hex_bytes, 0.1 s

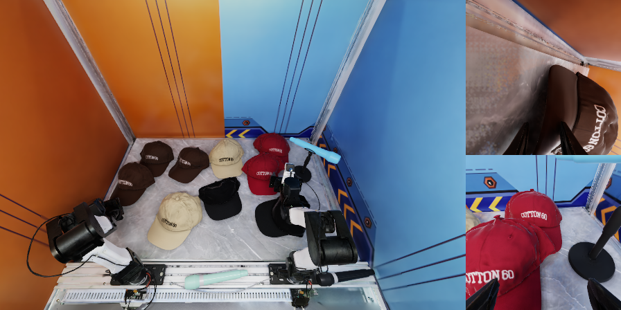R 245 771 526, 12 32 94, 99 -1 -12, 90. L -561 860 430, -26 57 78, -19 -82 54, 34. Camera 891, 0 76 65, 100 0 0

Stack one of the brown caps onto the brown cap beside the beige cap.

8008008008008008000007FC7EA7FE800800800D08
